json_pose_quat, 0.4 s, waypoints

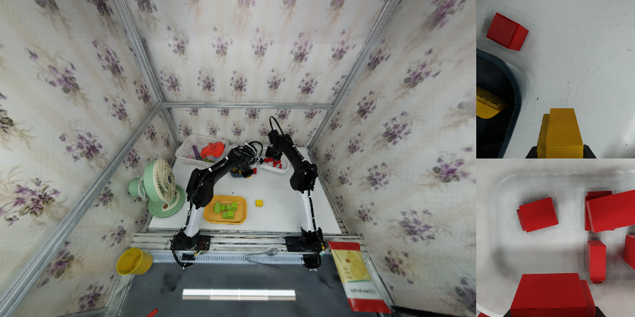R 511 -179 118, 30 -2 -96, -33 -94 -8, 42. L 358 -5 136, 21 -26 -94, -91 -42 -9, 23. Camera -148 66 854, 66 -1 -75, 1 -100 2
{"right": {"position": [0.511, -0.179, 0.118], "rotation": [0.015, -0.974, 0.172, -0.149], "gripper": 0.042}, "left": {"position": [0.358, -0.005, 0.136], "rotation": [0.053, 0.826, -0.538, 0.160], "gripper": 0.023}}

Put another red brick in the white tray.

{"right": {"position": [0.539, -0.185, 0.065], "rotation": [0.025, -0.977, 0.139, -0.157], "gripper": 0.000}, "left": {"position": [0.426, 0.002, 0.143], "rotation": [0.062, 0.750, -0.632, 0.186], "gripper": 0.000}}
